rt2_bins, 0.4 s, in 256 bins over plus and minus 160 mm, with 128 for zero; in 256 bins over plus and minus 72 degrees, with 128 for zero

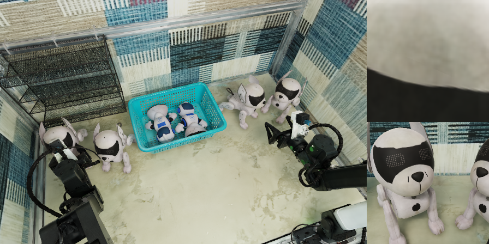R 373 -308 136, 100 4 -9, 3 -100 -6, 92. L 501 443 130, 94 28 -20, 29 -96 2, 66. Camera 35 182 823, 54 -19 -82, -32 -95 1

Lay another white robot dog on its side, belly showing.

0 128 128 128 128 128 128 0 125 125 137 129 128 127 184
